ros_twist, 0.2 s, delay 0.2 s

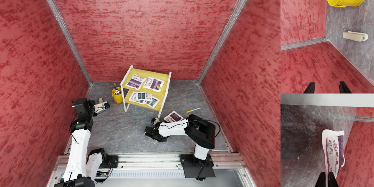R 230 -161 70, 69 -53 -49, 40 -29 87, 2. L 302 368 246, 85 18 -49, -48 -10 -87, 32. Camera -128 53 863, 64 0 -77, -1 -100 -1

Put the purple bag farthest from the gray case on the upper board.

right_twist: {linear: {x: 0.000, y: -0.002, z: -0.001}, angular: {x: -0.01, y: 0.00, z: 0.01}}
right_gripper: {position: 0.000}
left_twist: {linear: {x: 0.000, y: 0.000, z: 0.000}, angular: {x: 0.00, y: 0.00, z: 0.00}}
left_gripper: {position: 0.032}
